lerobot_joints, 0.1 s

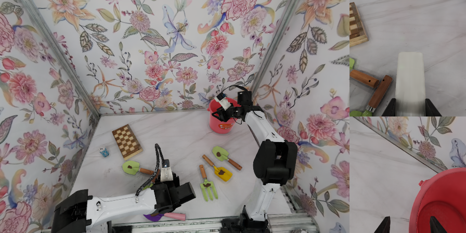R joints -6 113 100 -34 -37 -33, 523 -264 207, 61 54 -58, 66 -75 0, 46. L joints -74 93 60 -42 -53 -69, 215 34 129, 82 6 -57, 6 -100 -1, 33. Camera -58 -13 822, 68 -1 -73, -5 -100 -3
{"right_j1.pos": -6.1, "right_j2.pos": 113.0, "right_j3.pos": 99.7, "right_j4.pos": -33.9, "right_j5.pos": -37.0, "right_j6.pos": -33.2, "right_grip.pos": 49, "left_j1.pos": -74.4, "left_j2.pos": 92.6, "left_j3.pos": 60.5, "left_j4.pos": -41.5, "left_j5.pos": -53.0, "left_j6.pos": -69.4, "left_grip.pos": 35}

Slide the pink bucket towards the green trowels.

{"right_j1.pos": -5.5, "right_j2.pos": 115.8, "right_j3.pos": 98.2, "right_j4.pos": -31.1, "right_j5.pos": -35.7, "right_j6.pos": -32.6, "right_grip.pos": 50, "left_j1.pos": -74.4, "left_j2.pos": 92.6, "left_j3.pos": 60.5, "left_j4.pos": -41.5, "left_j5.pos": -53.0, "left_j6.pos": -69.4, "left_grip.pos": 0}
